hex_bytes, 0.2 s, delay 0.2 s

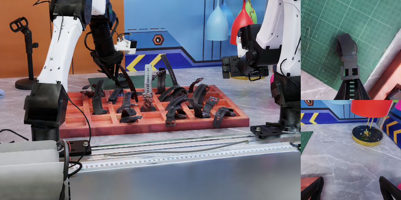R 289 389 1545, -5 40 92, 100 -4 7, 96. L -124 415 1571, 18 94 28, 64 11 -76, 19. Camera 471, 0 30 95, 100 0 0

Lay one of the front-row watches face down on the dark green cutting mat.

800800800800800800000800800800800800800D8C
